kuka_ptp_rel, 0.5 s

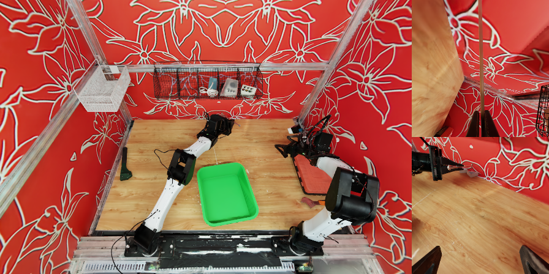R joints -19 95 56 -1 -47 -31, 432 -324 161, 74 52 -43, 57 -82 1, 92. L joints -29 160 136 13 16 -106, 630 -92 115, 70 -69 -20, 36 10 93, 3. Camera -130 67 873, 64 0 -76, 0 -100 -1

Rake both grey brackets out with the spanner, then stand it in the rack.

R: GRIP(92.4)
L: PTP_REL {A1 -0.32, A2 1.27, A3 -1.47, A4 1.63, A5 -0.43, A6 -0.02}
L: GRIP(0.0)
